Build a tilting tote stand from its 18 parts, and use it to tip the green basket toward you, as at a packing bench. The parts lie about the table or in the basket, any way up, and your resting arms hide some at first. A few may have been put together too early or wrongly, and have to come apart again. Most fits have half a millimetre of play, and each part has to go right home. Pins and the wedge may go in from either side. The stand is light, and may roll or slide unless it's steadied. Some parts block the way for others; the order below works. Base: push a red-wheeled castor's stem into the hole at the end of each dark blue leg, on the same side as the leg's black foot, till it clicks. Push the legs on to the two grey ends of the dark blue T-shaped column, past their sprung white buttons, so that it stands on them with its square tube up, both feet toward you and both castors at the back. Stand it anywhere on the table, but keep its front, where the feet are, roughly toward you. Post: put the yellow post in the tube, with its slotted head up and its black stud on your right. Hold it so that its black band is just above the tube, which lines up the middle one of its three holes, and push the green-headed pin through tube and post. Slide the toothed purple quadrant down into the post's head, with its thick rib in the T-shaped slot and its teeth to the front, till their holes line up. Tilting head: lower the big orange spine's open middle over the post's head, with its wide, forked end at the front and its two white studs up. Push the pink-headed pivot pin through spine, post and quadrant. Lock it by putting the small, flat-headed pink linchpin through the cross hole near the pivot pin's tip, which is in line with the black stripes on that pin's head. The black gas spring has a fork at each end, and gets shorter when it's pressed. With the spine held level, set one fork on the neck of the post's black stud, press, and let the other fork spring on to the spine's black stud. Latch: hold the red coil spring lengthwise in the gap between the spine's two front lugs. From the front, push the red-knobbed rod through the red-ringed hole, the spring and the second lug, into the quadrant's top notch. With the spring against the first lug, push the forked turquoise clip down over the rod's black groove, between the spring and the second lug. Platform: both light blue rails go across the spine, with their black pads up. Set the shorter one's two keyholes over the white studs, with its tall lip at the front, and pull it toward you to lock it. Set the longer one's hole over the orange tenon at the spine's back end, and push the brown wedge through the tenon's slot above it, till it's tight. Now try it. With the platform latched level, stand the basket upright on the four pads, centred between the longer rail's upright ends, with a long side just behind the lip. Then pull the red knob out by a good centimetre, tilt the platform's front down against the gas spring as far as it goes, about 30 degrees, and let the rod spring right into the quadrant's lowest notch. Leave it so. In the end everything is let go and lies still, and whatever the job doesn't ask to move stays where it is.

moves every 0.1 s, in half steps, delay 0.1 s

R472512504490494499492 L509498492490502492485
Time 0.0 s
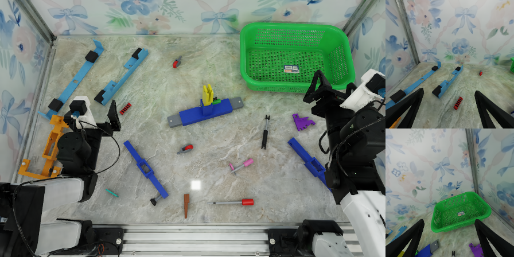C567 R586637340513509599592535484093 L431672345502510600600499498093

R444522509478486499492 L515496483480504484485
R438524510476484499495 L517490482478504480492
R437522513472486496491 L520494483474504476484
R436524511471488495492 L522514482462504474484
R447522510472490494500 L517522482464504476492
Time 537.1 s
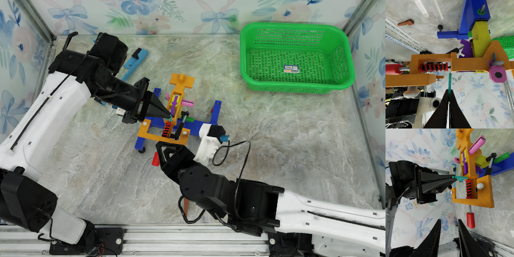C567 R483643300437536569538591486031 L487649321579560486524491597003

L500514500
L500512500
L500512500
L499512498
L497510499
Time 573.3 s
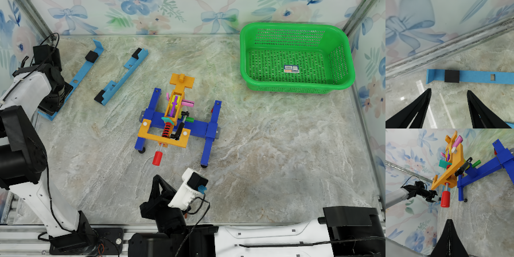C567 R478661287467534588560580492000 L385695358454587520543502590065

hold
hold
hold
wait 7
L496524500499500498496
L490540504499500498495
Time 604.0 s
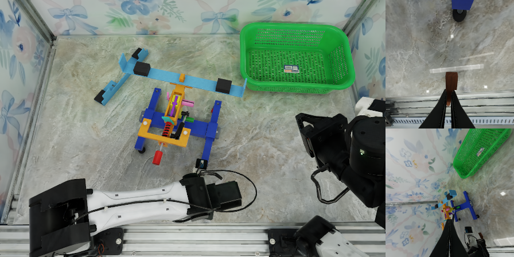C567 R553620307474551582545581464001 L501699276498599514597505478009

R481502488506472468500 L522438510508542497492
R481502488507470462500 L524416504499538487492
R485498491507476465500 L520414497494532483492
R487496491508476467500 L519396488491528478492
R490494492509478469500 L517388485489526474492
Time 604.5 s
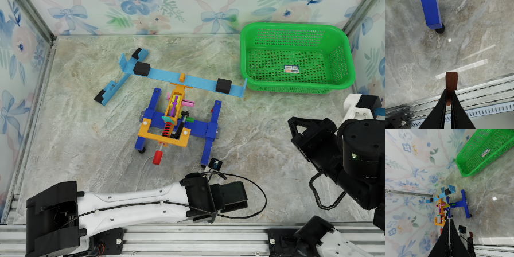C567 R549621305470553579562574474002 L505691276503598517590505456009

R492494491509478469500 L512388481489526474492
R489492490510476468505 L508386479487528472492
R487492491511474465505 L507384474487532472492
R490494492510476468500 L507394477490530473492
R490494492510476468500 L507392474491532470492
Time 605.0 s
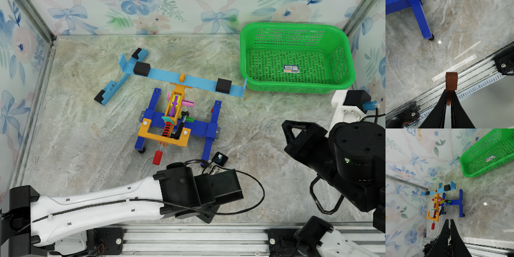C567 R546621303468555577577563487004 L507674274519598510582490444009

R490492492512474467500 L505392474492532468492
R490492492510476470500 L506398475493530469492
R489492493510476468500 L508392476495532465492
R487494491512474467500 L509386473497534464492
R489494493511476469500 L508396476496530467492
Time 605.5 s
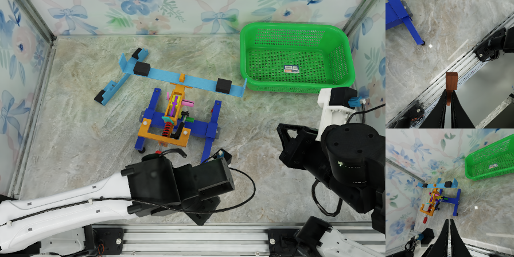C567 R544621301466557575587549503004 L508659271533594503570477432009

R490494492511474469505 L506390475499532465492
R490492492513474468505 L505386474501534464492
R490492492511476472500 L503396475500530467492
R489492490511474469500 L505390474503532463492
R489494490513472468500 L501386471502534461492
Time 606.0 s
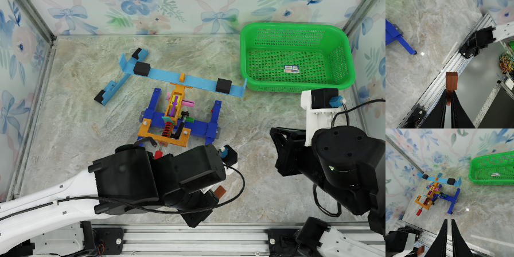C567 R541622300464559572593531521008 L510643269549587496553467422009

R489492490511476472500 L502398473504530465492
R487494491513472468500 L500388474506534461492
R486492490515470467500 L499384472508538457492
R484494489517464463500 L496388479511540453492
R483494487518462461500 L493394481513542449492
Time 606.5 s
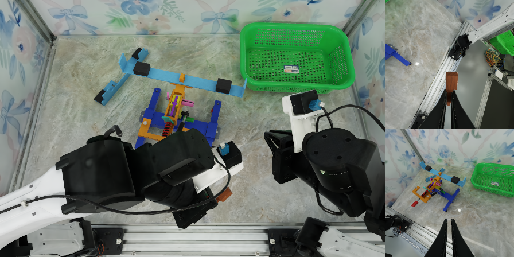C567 R537622298462561570592515537008 L511631267560579490535462414009

R483492487518462461505 L480428506511538458492
R481492488518462461505 L473454529510534463492
R485492491517466463505 L471492540505526471492
R489494490518468468500 L475516535502524477492
R492492491515472472500 L480518524502522477492
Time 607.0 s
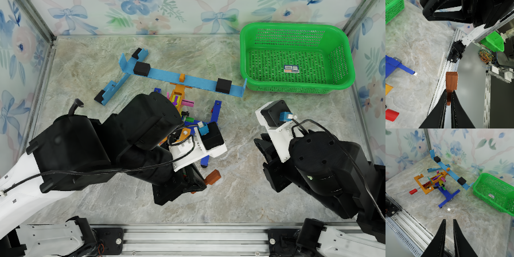C567 R533622296460563566581491557014 L505628275568572484521461411009

R496492493511480479500 L490494511506520475492
R495492496510482482500 L495484508506518472492
R497490495510484486500 L497478507508516471492
R496492493509486487500 L495482510506512472492
R494492494507488489500 L497482507506512475492
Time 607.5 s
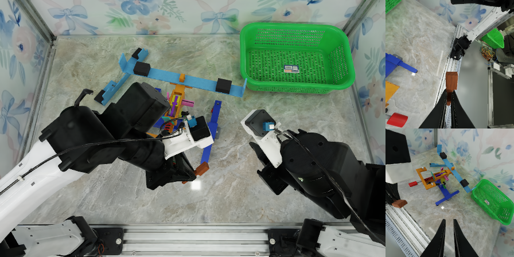C567 R531623294460565565571478567015 L500638282568570480517458411009

R496492498505490490500 L499476503506512475492
R499492498506490491500 L502472499507510477492
R498490497505492492500 L502472499505510478492
R500490496506492494500 L503472498505510478492
R498490497504492495500 L502472499505508478492
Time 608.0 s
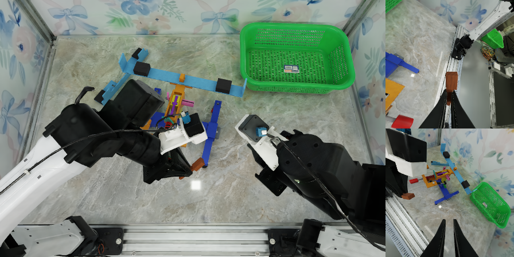C567 R530623294460565564567473569015 L499640284570568479515457411009

R498492497504492495500 L502474499506508480492
R499492498504494495500 L504470495506508480492
R499492498 L506464494506508480492
R499492498 L506460491506508480492
R499492498 L505460490507508481492
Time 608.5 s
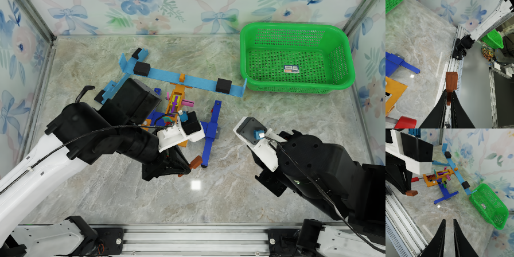C567 R530623294460565564564471571015 L498642286571567478515456411009

R499492498 L507462489506508482492
R501496497 L507462489506508482492
L506466491505506485492
L504474495504504488492
L503482498503502493492
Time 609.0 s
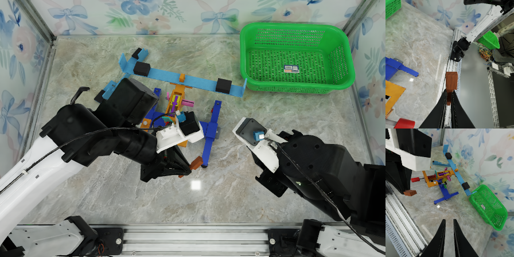C567 R530622294459565564563470571015 L499639285574564477510457410009

L503490501
L502494503
hold
hold
hold
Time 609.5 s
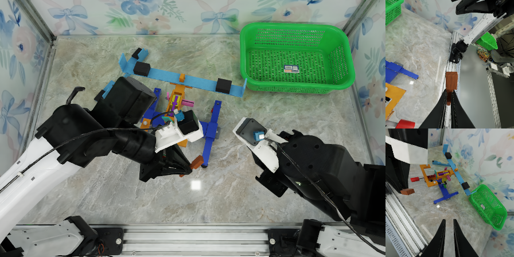C567 R530622294459565564563469571015 L499637285575562478508458410009

L500504500
L500504500
L500504500
L500504500
L500504500
L500504500
L500504500
R493500497504488491500 L498504501
R486500492509478480500 L499504503
R479500489514468473500 L498504501
R475502487516462469500
R479504489517462466505 L500504500
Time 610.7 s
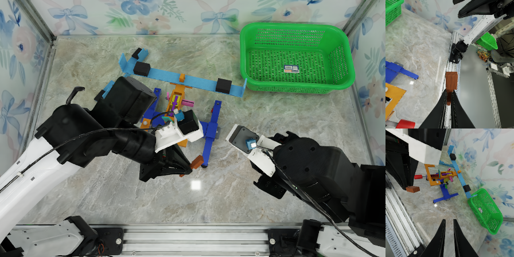C567 R528622292458566562553462576015 L499637285575562478508458410009

R481502488518460465505 L500504500
R478500488519460467500
R478502488520458464500
R479504489520460464500
R479502489521460466500
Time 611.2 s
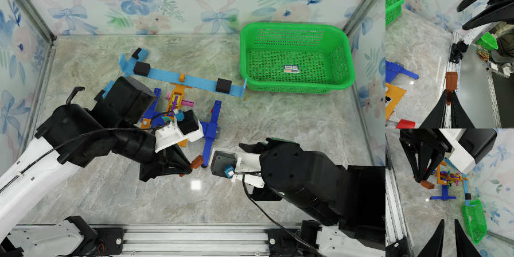C567 R523622290456568559523445580019 L499637285575562478508458410009

R481504488519458467500
R481502488519458467500
R479502489519458467500
R477504486519456467500
R477506486519456467500
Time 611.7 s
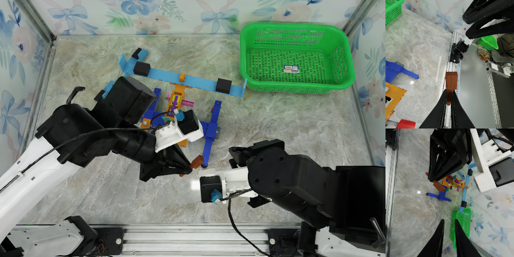C567 R520622288455569557492433574019 L499637285575562478508458410009

R478506483519456467500
R476506484519456467500
R475506483519456467500
R476508484519456467500
R476508484519456467500
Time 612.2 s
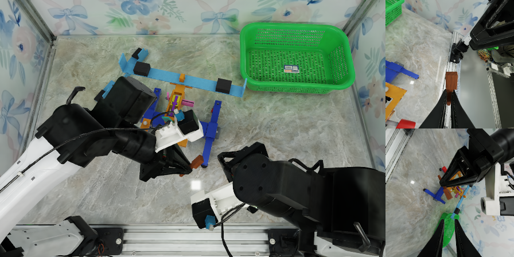C567 R514623285453571553458429557019 L499637285575562478508458410009

R478510488520456468500
R479510489520456468500
R480512491520454468500
R478512490520454468500
R477514493514464477500
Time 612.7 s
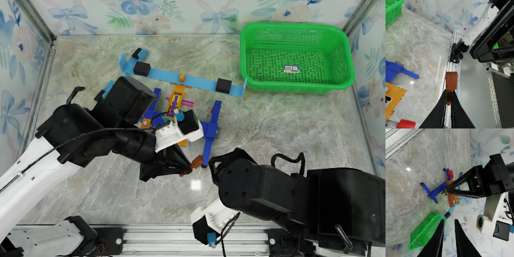C567 R511624284454572551433433533019 L499637285575562478508458410009

R478514495508476486500
R478514499502484492500
R478518499500488496500
R478524502497492495500
R481522500495494496500
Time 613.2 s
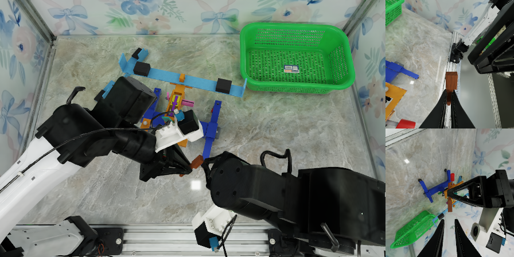C567 R509624284453572550427436523019 L499637285575562478508458410009

R486520500495494496500
R490518499496496498500
R492518498496498498500
R492516498494498499500
R494514499494498499500
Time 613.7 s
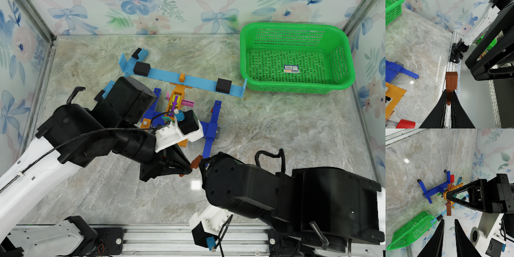C567 R507626284452572550426436521019 L499637285575562478508458410009

R494512499
R496510498
R496506498
R497504499
hold
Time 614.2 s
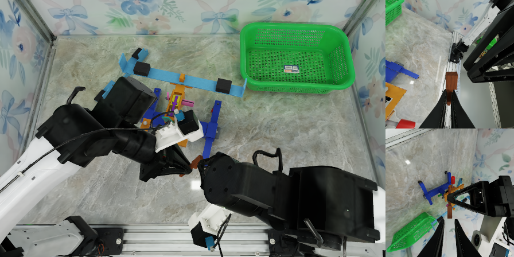C567 R507627284452573548425437522019 L499637285575562478508458410009

hold
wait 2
R495508508
R491514513
R491514513
R487510510
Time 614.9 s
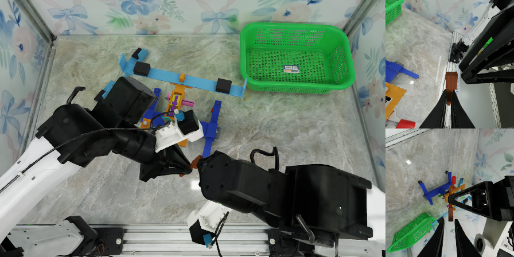C567 R506629285453574548425438523019 L499637285575562478508458410009

R488508507
R488508507
R488508507
R488508507
R490508506
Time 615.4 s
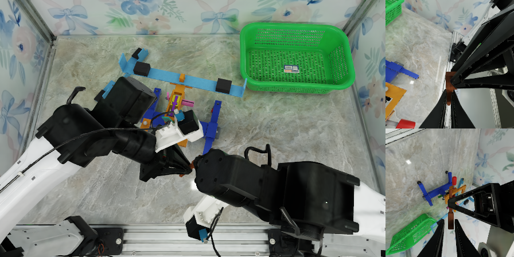C567 R505631287453574548425438523019 L499637285575562478508458410009

R492506503
R494500501
R496498500
hold
hold
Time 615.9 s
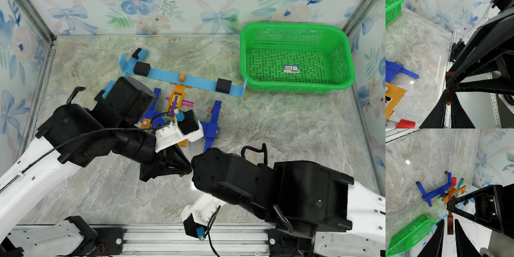C567 R504632288453574548425437522019 L499637285575562478508458410009

hold
R500500500500498500480
R500500500499498498480
R500500500499498498492
R500498500500500500492
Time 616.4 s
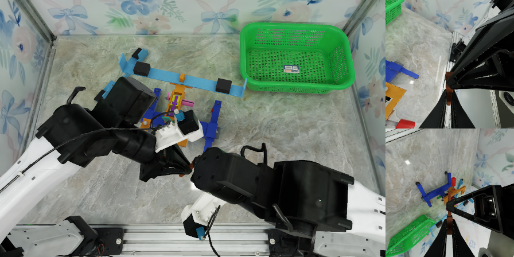C567 R503632288452574548425437522009 L499637285575562478509458410009

R500498500500500500492
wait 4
L501498502502500499515
L501498502502500499515
L501498502501500497512
R502496499
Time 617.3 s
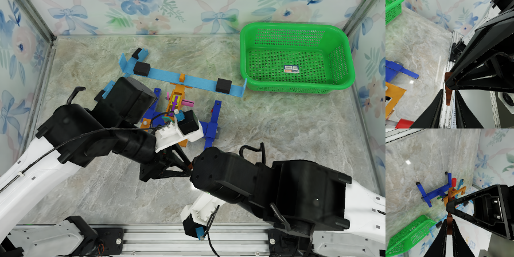C567 R503633288453574547425438522009 L499637285575562478509458410022

R503494498
R504494500
R503494498
R502494499
R502496499
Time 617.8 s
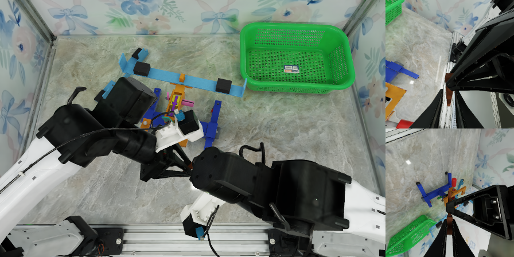C567 R503633288453574547425438522009 L499638285575562478509458410022

hold
hold
hold
hold
hold
hold
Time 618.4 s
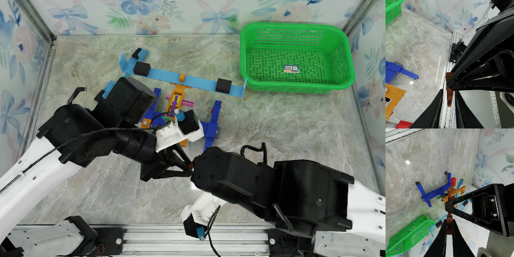C567 R503632288452574548425438522009 L500637285575562478508458410022

hold
L475482506
L453462511
L442452513
R519506504488510500492 L461460498501506502500
R537512510478522502492 L482488486496510505500
R552514512468530506492 L493508485493508507500
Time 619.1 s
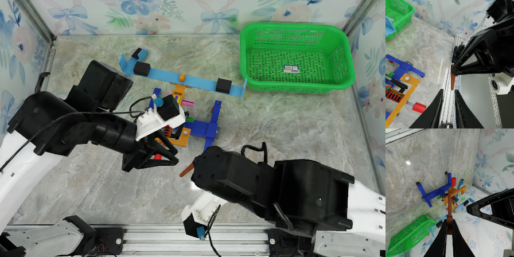C567 R504633288453575547426438525009 L492630289578561482510460409022

R557514509464534506492 L496508490494506506500
R556514503461534510492 L500504493497504502500
R552516500460534511492 L501502494
R551516499460534511492
R550518497460534511492
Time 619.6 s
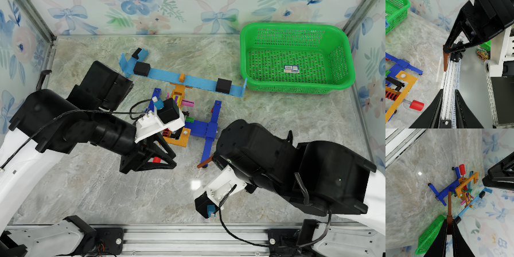C567 R516635292460582542438442553009 L491631287576562479509458410022

R547520496458534512492
R547520496459534514492
R545522496460534515492
R542524495460532515492
R535526495458532517492
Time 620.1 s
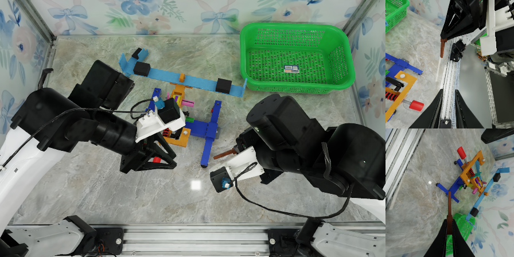C567 R526636295461586534460451578009 L492631287576562478509457410022

R528524499458532517492
R521524499460532518492
R517522501459532521492
R512522504459532521492
R509522506460532523492
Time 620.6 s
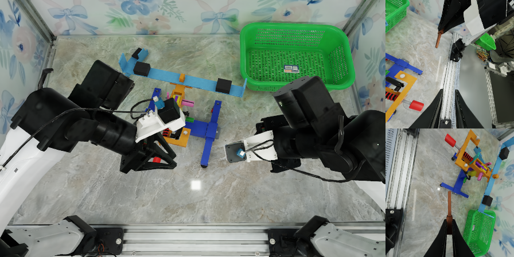C567 R533638299458587527487465593009 L492631287576562478509457410022

R495524529465526520492
R488526552468520517492
R481522564473514514492
R466510573482510513492
R451496573488508515492
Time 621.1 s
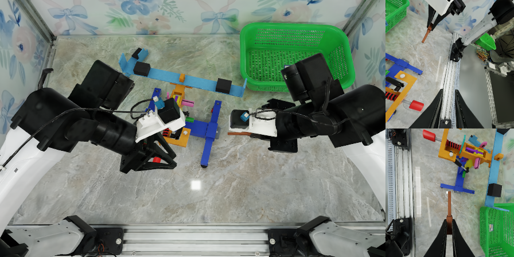C567 R535643308455587519507482598009 L492631287576562478509457410022

R445494574491508515492
R444498577490510514492
R444502577489510512492
R444500577489510512492
R446502579486510511492
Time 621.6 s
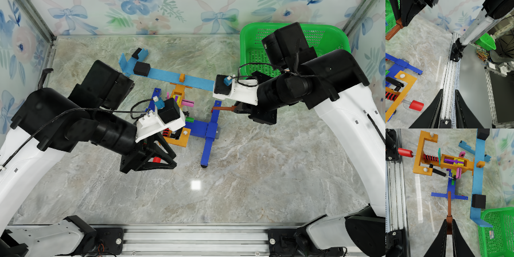C567 R526642324452586518514487598009 L492631287576562478509457410022

R446504576486510511492
R447508573485510510492
R450512567482510509492
R450512564479510508492
R453514557479510508492
